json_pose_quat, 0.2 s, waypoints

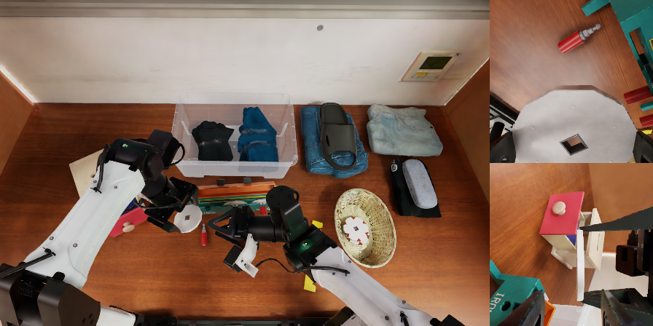R 223 45 192, 11 93 -36, 19 34 92, 34. L 256 125 177, -17 -30 -94, 88 -48 -1, 73. Camera 60 -15 820, 47 -1 -88, 0 -100 1
{"right": {"position": [0.223, 0.045, 0.192], "rotation": [0.008, -0.108, -0.818, -0.565], "gripper": 0.034}, "left": {"position": [0.256, 0.125, 0.177], "rotation": [0.084, 0.845, 0.505, -0.152], "gripper": 0.073}}

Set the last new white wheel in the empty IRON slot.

{"right": {"position": [0.230, 0.064, 0.189], "rotation": [0.003, -0.115, -0.817, -0.565], "gripper": 0.035}, "left": {"position": [0.255, 0.126, 0.178], "rotation": [0.085, 0.846, 0.504, -0.150], "gripper": 0.063}}
